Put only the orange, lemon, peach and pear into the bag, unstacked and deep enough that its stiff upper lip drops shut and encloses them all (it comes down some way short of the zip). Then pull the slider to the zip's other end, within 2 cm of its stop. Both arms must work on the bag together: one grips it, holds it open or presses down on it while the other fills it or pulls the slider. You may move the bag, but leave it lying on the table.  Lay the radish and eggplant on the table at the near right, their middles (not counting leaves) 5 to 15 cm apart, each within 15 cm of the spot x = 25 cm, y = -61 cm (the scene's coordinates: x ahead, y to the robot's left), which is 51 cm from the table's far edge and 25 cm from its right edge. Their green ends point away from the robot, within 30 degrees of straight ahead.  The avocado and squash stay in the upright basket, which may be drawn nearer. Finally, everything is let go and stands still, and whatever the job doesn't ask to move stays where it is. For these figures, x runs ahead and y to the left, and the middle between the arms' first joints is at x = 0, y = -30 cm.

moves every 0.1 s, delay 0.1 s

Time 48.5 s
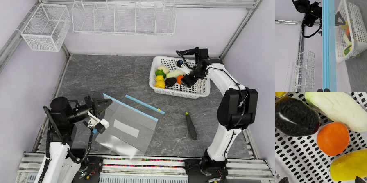C558 R574684385485592536568483571074 L473643327588508547496599491003

R496490523509497502500
R496487521509497503500
R496483521510498503500
R496483520510498503500
R496483519509499503500
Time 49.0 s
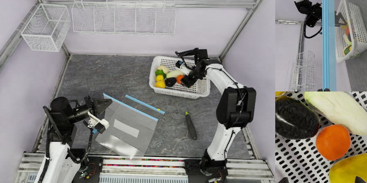C558 R574687386485592536566483573074 L473643327588508547496599491003

R496483518509499503500
R497484516507499502500
R498488512506499502500
R499493507503500501500
hold
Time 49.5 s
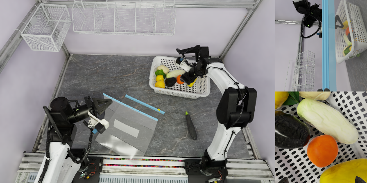C558 R573683390483589542566479572074 L473643327588508547496599491003

hold
hold
R499515504501499503500
R498529509503499505500
R499531508503499505500
R498537508502498505500
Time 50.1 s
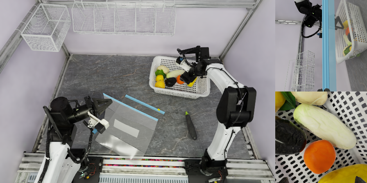C558 R573686392480587545566478572074 L473643327588508547496599491003

R497532510503498504500
R496528511504498504500
R497523507503499503500
R498520505
R498517504
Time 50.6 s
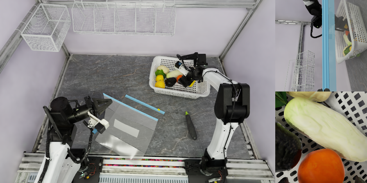C558 R572697396476585547566479572074 L473643327588508547496599491003

R499517503
R499518500
R499518498
R499517498
R499517498
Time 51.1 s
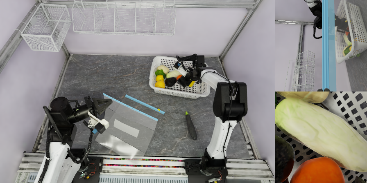C558 R572700399475584549566478572074 L473643327588508547496599491003

R499517497
R499514496
R499511495
R499509495
R499509494
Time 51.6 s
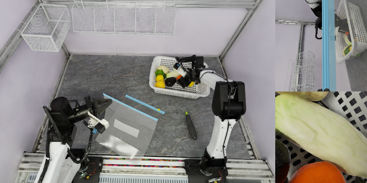C558 R572703400475584549566478572074 L473643327588508547496599491003

R499509494
R499509494
R499508494
R499506496
R500503498
